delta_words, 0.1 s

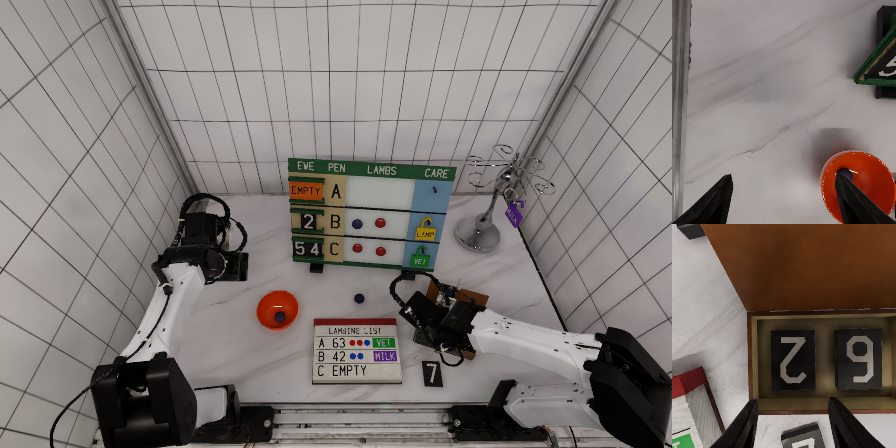R 244 823 333, 14 91 39, 95 -1 -32, 53. L -272 710 458, 0 87 50, 100 0 0, 76. Camera 885, 0 76 65, 100 1 0

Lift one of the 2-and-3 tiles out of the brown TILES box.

R right 1 up 1 away 2 tipright 1 open 1 L right 0 tipaway 0 open 1
